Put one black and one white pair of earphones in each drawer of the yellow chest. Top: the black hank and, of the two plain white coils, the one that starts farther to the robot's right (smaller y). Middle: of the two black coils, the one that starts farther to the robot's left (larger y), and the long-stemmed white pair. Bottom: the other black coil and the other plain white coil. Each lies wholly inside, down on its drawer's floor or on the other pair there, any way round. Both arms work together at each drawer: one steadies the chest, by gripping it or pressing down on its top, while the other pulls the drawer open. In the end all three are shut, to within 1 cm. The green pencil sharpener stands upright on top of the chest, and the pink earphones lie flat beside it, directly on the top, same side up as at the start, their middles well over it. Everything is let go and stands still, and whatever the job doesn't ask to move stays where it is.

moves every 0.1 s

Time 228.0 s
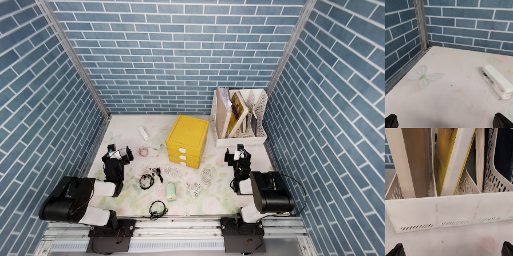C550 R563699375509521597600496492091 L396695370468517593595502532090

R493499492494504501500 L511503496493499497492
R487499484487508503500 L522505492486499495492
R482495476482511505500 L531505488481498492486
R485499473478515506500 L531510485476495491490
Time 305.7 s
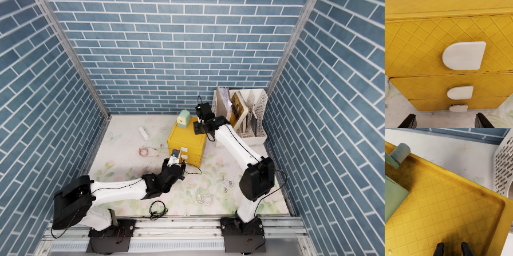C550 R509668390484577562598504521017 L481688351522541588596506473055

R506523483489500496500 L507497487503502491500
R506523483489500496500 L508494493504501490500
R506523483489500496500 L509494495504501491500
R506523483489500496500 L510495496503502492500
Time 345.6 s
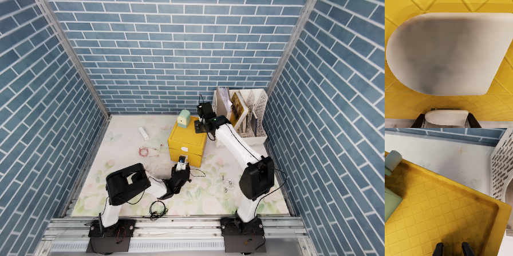C550 R511668392484576563598505519018 L489717360521537590597500477036

R508532483487499495500 L493498463
R508532483487499495500 L488498452
R507532483487499495500 L487498447
R507532483487499495500 L490498455
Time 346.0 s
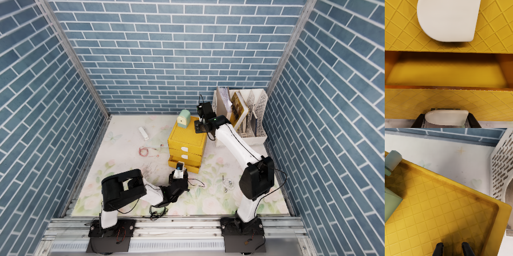C550 R511668392484576563598505519018 L486717349521537591597500477036

R508532483487499495500 L490498455
R508532483487499495500 L490499453
R507532483487499495500 L490499456
R507532483487499495500 L489499456
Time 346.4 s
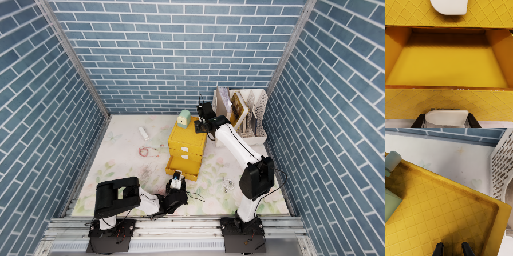C550 R511668392484576563598505518018 L484717339521536591598500478036

R507532483487499495500 L488499455499501500490
R507532483487499495500 L489499458
R507532483487499495500 L490499464
R507532483487499495500 L492498475
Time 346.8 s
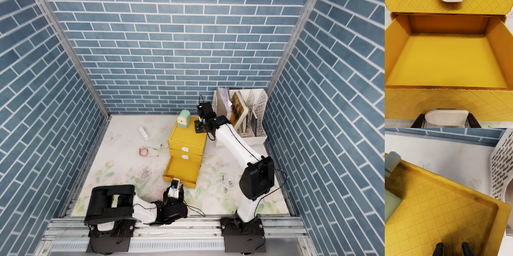C550 R511668392484576563598505518018 L481717327520536591598500478036

R507532483487499495500 L493499482
R507532483487499495500 L495499487499502500523
R507532483487499495500 L496499490499502501523
R507532483487499495500 L496498491499502500521
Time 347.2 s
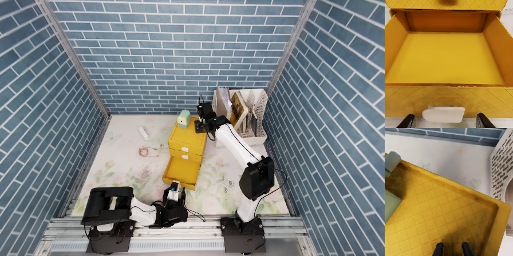C550 R511668392484576563598505518018 L482717325521537590597500477057

R507532483487499495500 L494498493
R507532483487499495500 L494498494
R507532483487499495500 L494499496
R506518487490499495500 L491502489499500502500
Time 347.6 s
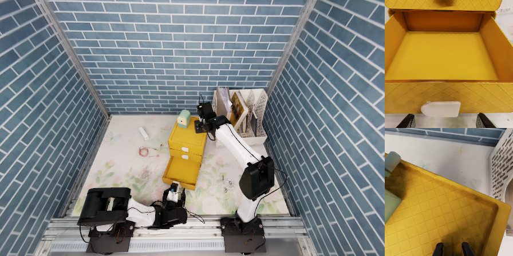C550 R511668392484576563598505518018 L481716323523538590597499476058

R505503492492499496500 L489502482498500502500
R504494495494499496500 L490501479497500502500
R506485491493494496509 L487498481491502504500
R508475489494490497509 L485496483486505507500
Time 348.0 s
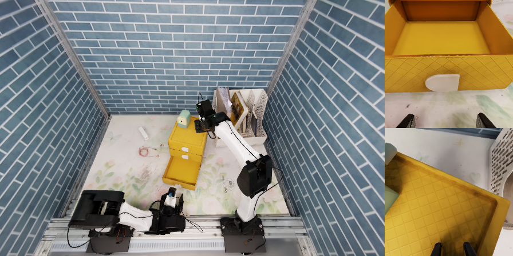C550 R511668391486580558598503519021 L480716317525542587596500473058

R516474479494483497524 L485492479481507508495
R521477471495478498519 L485495474479509510495
R518485470495480498510 L487502477483508511500
R518485465498479499517 L485504478484508512500
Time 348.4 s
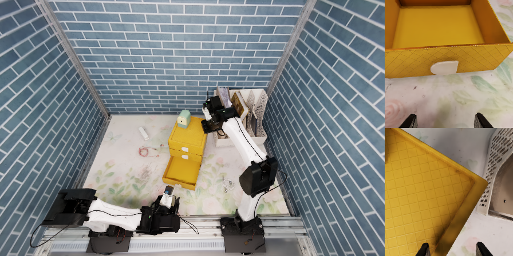C550 R519666386484586548595501530044 L476711311530557577594497466054

R517485462500478500517 L484504478484508513500
R517488461500478500509 L486499478484508511500
R519491464501477500516 L487497478484508510500
R518496465502476500516 L486499477483508511500
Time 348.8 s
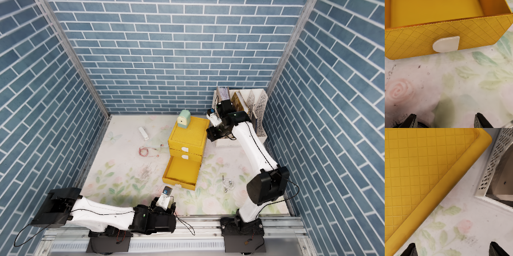C550 R528667375477589539588502548072 L471710304529572563591500459054

R516500465501476500508 L485500478484508511500
R515504465502476500511 L486501479484508511500
R513506467503476500511 L487502480484509511500
R513509467503476500506 L488502482484509511500
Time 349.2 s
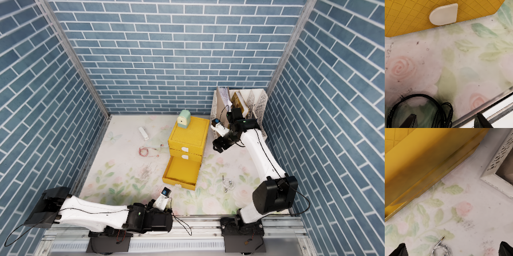C550 R536673364473592529578503563086 L467710298526583549588500452054

R511510470504476500500 L489503484484510511500
R511513471504476500500 L491504487485509511500
R510516471504475500500 L492504488485510511500
R510517474504475500500 L495504490485510510500
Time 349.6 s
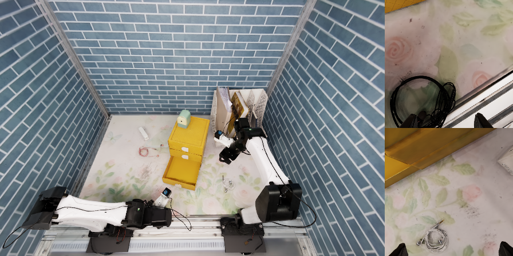C550 R542682354471594519565505576086 L464711294521591534584501446054

R509518476505475500500 L497505492486510510500
R508519478505476500500 L498506493486510510500
R507521479506476500500 L499505494490508507500
R507521480507475500500 L500503496494505504500
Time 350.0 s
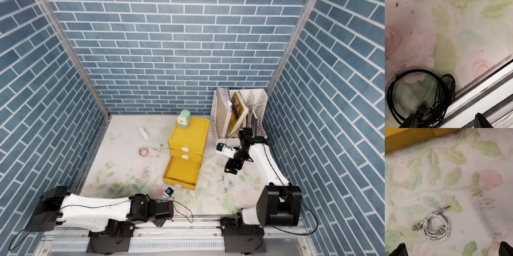C550 R547691346470595510551507586086 L463712293517596523581500441054

R507521482507476500500 L501501497497504502500
R507521484507475500500 L502500499498502501500
R506521486507476500500 L502500500
R505519488507477500500 L502499501
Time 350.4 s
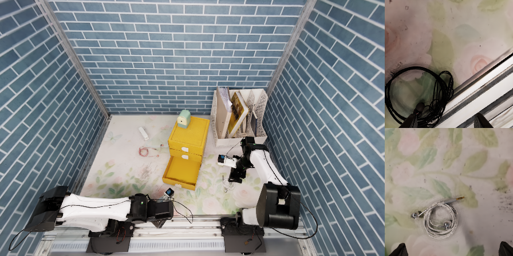C550 R551703338470595502531507595086 L463712292516597520579500439053

R504516491506478499500 L502499501
R503512494506480499500 L502499501
R503511495506482498500
R503510495504485498500
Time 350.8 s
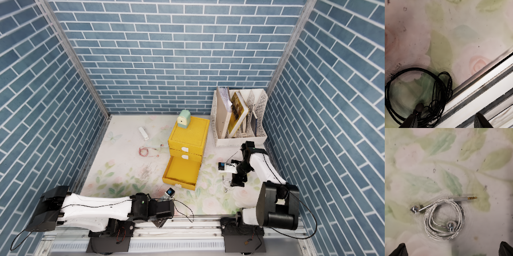C550 R552708335471596500516505599086 L463712292516597520579500438053

R503509496503488498500
R502504499503491499500
R501504498503491499500
R501505498502490499500
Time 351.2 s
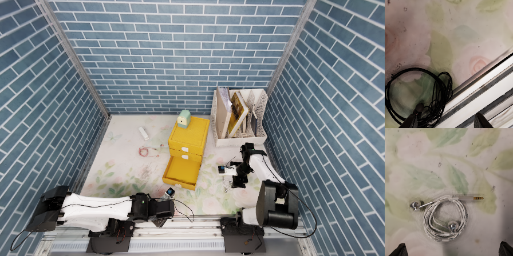C550 R553711334473596499507503600086 L463712292516597520579500438053

R500506496501488498500
R500507497501487498500
R500505497501489498500
R499502497502492499500
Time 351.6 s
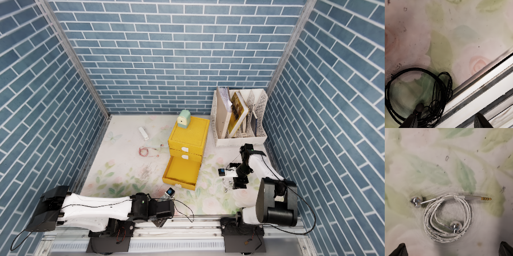C550 R555713333475597496499503600086 L463712292516597520579500438053

R498500498502494500500
R497499498501495501500
R496497499501496501500
R496497499501497501500
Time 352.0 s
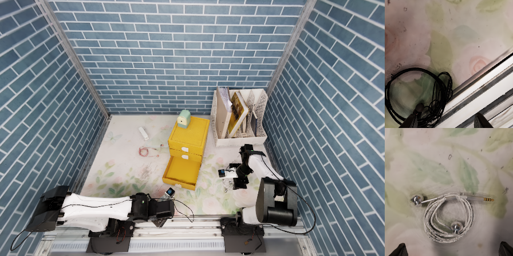C550 R555714333476597496496503600086 L463712292516597520579500438053

R497497499
R498497499
R498497499
R498497499
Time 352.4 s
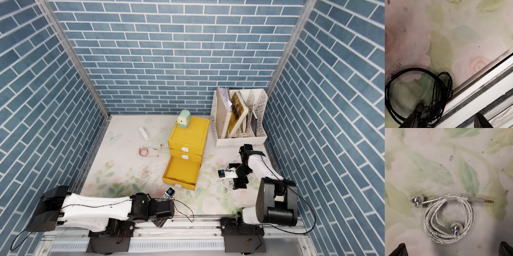C550 R554714333476597496494503600086 L463712292516597520579500438053

R498498499
R498498499
hold
hold
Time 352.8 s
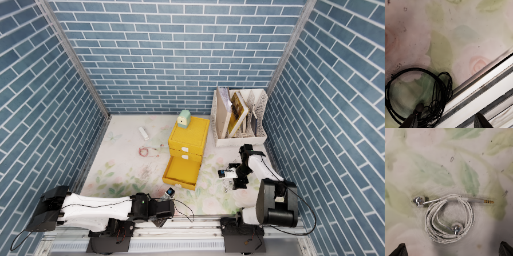C550 R554713333476597496494502600086 L463712292516597520579500438053

hold
hold
hold
hold
R499509499500499500500 L501509505
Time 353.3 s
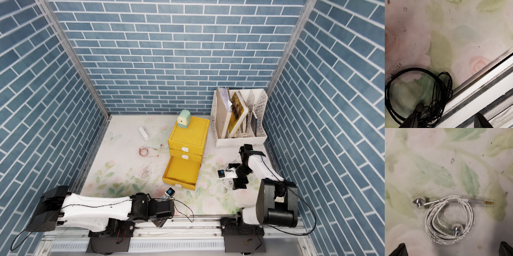C550 R554713333475597496494502600086 L463712292516597520579500438053

R498518498 L501518509500499500500
R497524497499498500500 L500525511500499502500
R497527499 L500528509499500503500
R498525503 L501524505
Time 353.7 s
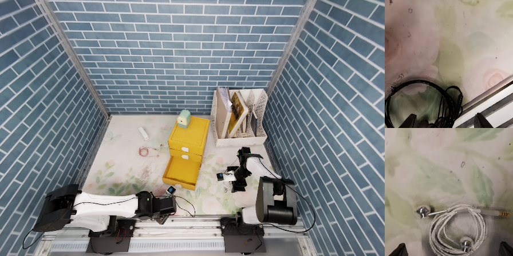C550 R553719330475597494492504600086 L463718296511597520581503441053

R499523505 L501521502
R501519506 L500518498
R502517506 L499516496
R502515504 L498514496
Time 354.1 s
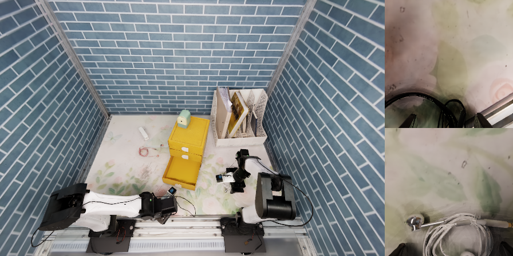C550 R552723331475597494491504600086 L464723297512597520581502441053

R502514503 L497513495
R502512502 L497511495
R503512502 L496511494
R503513501499500499460 L496511495499501500460
